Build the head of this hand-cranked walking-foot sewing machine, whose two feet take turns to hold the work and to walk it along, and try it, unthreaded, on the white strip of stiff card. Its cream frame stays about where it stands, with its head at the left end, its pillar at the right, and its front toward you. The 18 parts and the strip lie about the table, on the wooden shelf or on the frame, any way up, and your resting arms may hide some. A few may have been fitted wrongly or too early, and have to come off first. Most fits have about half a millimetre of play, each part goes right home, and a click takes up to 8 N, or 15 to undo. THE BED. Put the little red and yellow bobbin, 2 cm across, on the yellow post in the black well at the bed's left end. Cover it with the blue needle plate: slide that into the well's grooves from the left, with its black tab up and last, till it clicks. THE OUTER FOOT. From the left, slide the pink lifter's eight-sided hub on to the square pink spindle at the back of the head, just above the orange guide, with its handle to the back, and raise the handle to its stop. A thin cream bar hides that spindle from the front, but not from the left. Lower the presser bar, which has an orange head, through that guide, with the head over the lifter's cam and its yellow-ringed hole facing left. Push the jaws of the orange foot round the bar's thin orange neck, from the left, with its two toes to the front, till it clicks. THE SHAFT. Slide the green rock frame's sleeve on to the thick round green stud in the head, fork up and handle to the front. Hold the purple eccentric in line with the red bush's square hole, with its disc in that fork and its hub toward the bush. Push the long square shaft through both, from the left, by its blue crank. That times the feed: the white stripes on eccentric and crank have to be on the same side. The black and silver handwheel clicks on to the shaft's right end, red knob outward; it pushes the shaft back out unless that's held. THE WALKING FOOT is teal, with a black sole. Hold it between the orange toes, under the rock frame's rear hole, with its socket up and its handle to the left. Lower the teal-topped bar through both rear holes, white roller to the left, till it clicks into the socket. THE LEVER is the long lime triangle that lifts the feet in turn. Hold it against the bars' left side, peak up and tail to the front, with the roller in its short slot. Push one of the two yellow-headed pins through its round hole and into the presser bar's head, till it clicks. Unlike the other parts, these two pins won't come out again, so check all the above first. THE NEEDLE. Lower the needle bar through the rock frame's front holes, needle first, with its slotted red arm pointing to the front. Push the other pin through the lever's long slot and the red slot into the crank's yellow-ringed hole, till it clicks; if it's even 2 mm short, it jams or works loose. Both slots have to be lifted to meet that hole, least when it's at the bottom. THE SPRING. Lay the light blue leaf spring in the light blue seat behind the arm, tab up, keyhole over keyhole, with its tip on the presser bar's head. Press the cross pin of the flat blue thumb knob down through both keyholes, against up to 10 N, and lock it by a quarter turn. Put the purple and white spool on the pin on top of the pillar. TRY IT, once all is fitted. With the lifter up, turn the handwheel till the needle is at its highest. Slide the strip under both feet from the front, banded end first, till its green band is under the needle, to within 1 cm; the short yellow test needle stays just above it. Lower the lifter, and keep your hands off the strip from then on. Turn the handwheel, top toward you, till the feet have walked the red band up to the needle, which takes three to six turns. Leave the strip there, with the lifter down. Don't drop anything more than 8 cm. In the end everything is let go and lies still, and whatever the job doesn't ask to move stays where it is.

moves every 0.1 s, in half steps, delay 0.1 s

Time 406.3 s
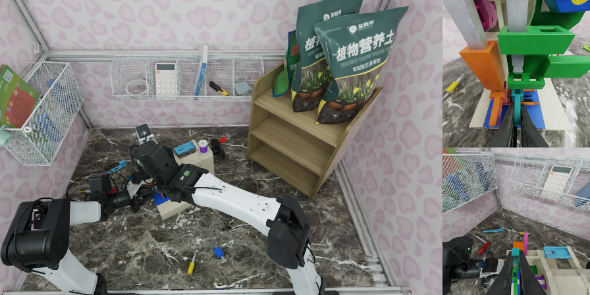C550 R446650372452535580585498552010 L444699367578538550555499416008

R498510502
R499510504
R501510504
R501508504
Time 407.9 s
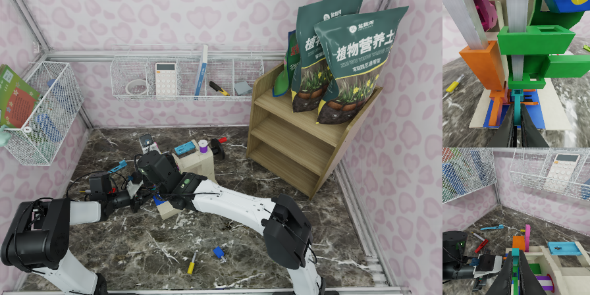C550 R446659372452535580585497552010 L444699367578538550555499416008

R501502504
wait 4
R500502502
R498506502
R498510502
R498516502
R498520500
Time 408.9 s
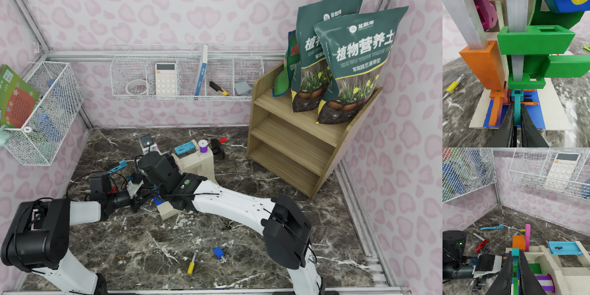C550 R446660372452534580585497552010 L444699367578538550555499416008

R496522501
R496522501
R498526500
R498528502
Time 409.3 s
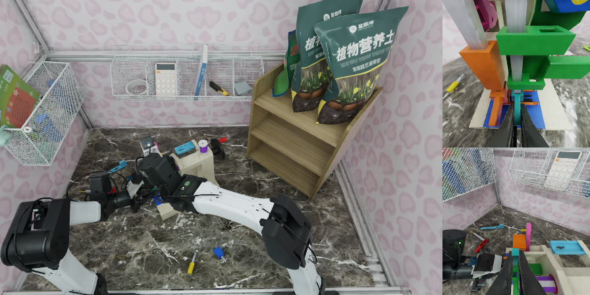C550 R446661372451534580585498553010 L444699367578538550555499416008

R498532502
R498530502
R498532500
R498528500
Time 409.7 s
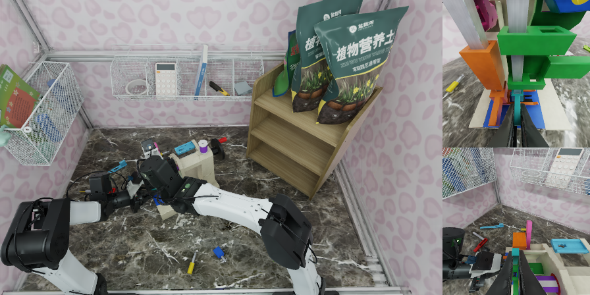C550 R446663372451534580585498553010 L444699367578538550555499416008

R498524502
R498524502
R498524502
R498524502
R498524502
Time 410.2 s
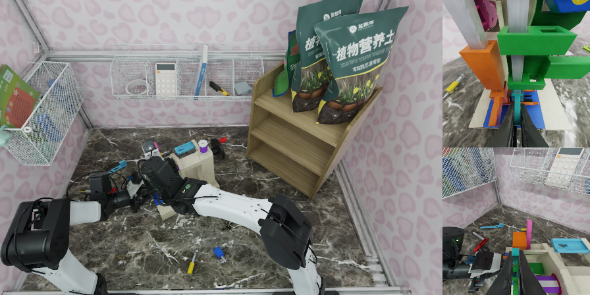C550 R446664372451533580585498553010 L444699367578538550555499416008

R498524502
R498522502
R498524502
R498532500495500493492
R500540500494500491492
R500548500492500489492
R502554498491500485491
R502562498489500484491
R504568497489498482491
R504576497486498480491
R505584495486498478491
R505590495483498477491
R505598493483498473492
R507604493480498471491
R507612493480498469491
R509618492478498467491
R510626490477498466491
R510632490477498464492
R510638490475496462492
R512646488474496460491
R512644488474496460492
R512644490474498460492
R512644490474498460492
R512644490474498460491
R512642490474498460492
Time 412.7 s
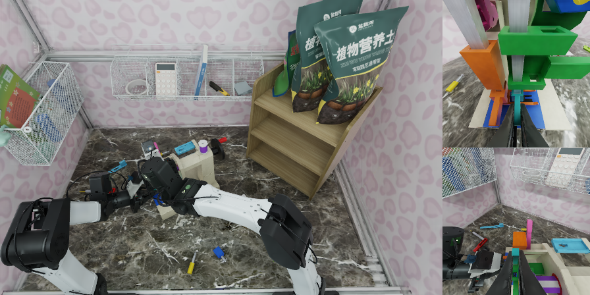C550 R446664372451533580585498553010 L444699367578538550555499416008

R514650487474498458492
R514648487472498458492
R514648487472496458492
R514648487472496458492
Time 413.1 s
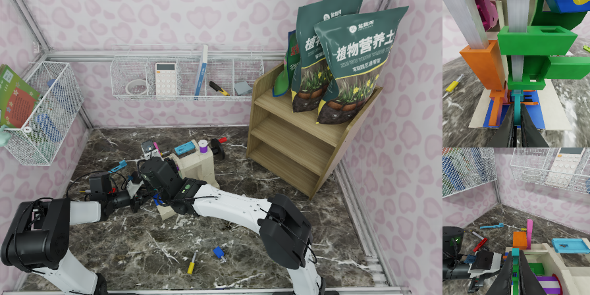C550 R446664372451534580585497553010 L444699367578538550555499416008

R516648487474498460492
R516646487474498460492
R516646487474498460492
R516646487474498460492
R516646487474498460492
R516646487474496460492
R516646487474496460492
R516646487474498460492
R516646487474498460492
R516646487474498460491
R500500500500500500492
hold
R500508498
R500510500
R500510500
R500510500
R500510498498500498528 L500500500500500500514
R500510500498500498528 L502500500500500500513
R500508500498500498520 L500500500500500500511
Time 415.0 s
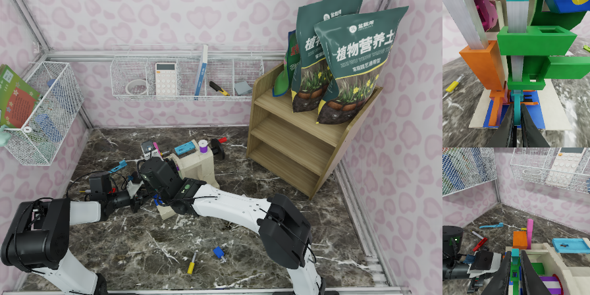C550 R446665372451534580585497553026 L444699367578538550555499416014

hold
hold
hold
hold
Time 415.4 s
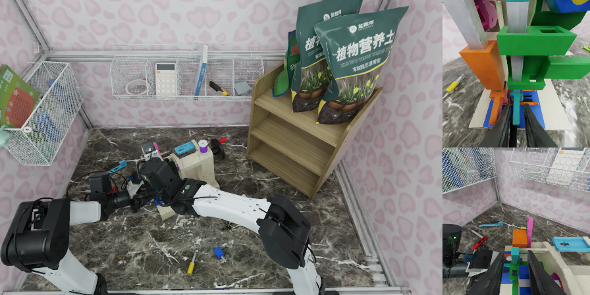C550 R446666372451535580585497553036 L444699367578538550555499416020

hold
hold
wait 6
R511490484502502500500 L489498482494502499500
R524484467504504497500 L475498464489504498500
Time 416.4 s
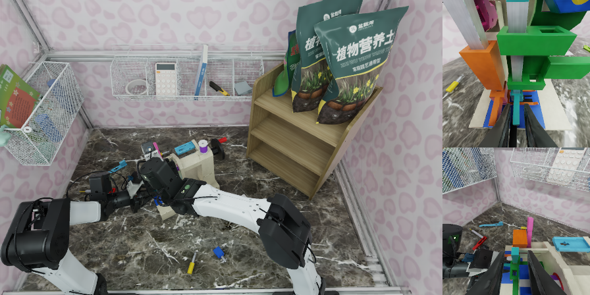C550 R446666372451535580585497553036 L444699367578538550555499416020

R534478441507502495500 L465492454486502499500
R540470417513500492500 L457488453482500499500
R533464423513500494500 L470492459484502499500
R519476425520496488500 L482478467480502504500
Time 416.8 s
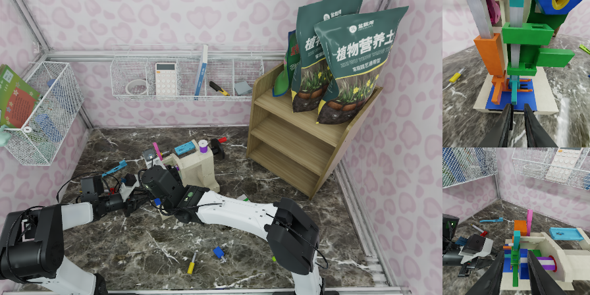C550 R449666364452536580584493554036 L438698362577542549556495417020

R511496429525496483500 L491464473477502510500
R508510433525494481500 L492456479478500512500
R506520434527494481500 L493452483475498521500
R510518441530494484500 L494460481470498524500
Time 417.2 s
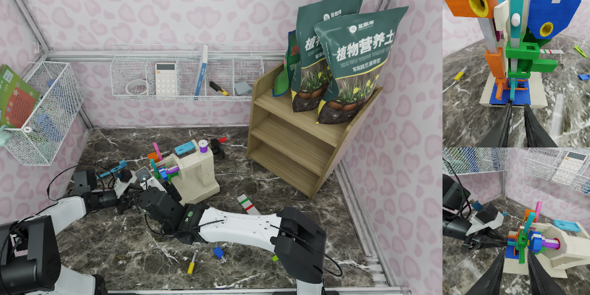C550 R449670352450535579579481558036 L436691361575548546556493417020

R513518447528494487500 L496462480470498526500
R514518445530494484500 L498456478473498527508
R514516445530496486500 L497456474473498529508
R515518448530496486500 L495456474475498529500
